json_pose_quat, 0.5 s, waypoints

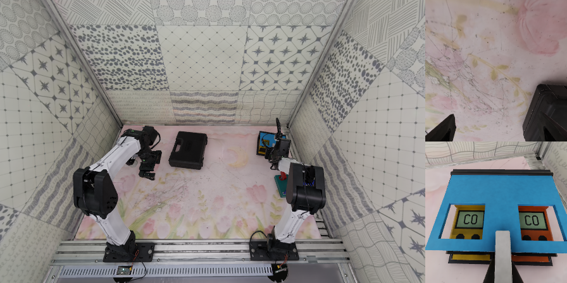R 477 -394 67, 74 -16 -66, -21 -98 0, 12. L 326 235 122, -3 -6 -100, 100 -8 -2, 92. Camera -106 -40 878, 63 -1 -78, -1 -100 1
{"right": {"position": [0.477, -0.394, 0.067], "rotation": [0.043, 0.905, -0.097, 0.413], "gripper": 0.012}, "left": {"position": [0.326, 0.235, 0.122], "rotation": [0.013, 0.734, 0.678, -0.029], "gripper": 0.092}}

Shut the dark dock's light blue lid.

{"right": {"position": [0.477, -0.394, 0.049], "rotation": [0.043, 0.902, -0.097, 0.418], "gripper": 0.000}, "left": {"rotation": [0.013, 0.735, 0.677, -0.028]}}
